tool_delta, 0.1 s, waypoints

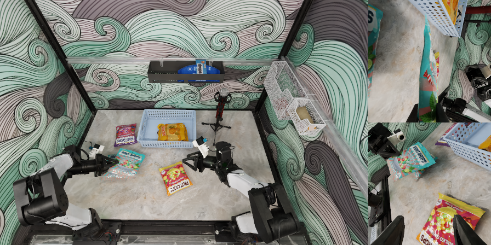R 14 746 395, -92 27 29, 40 57 72, 52. L -333 779 387, 82 46 35, 42 -89 17, 13. Camera 912, 0 77 64, 100 0 0

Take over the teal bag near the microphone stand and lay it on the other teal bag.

R486510496492498472506 L513475460495500501487
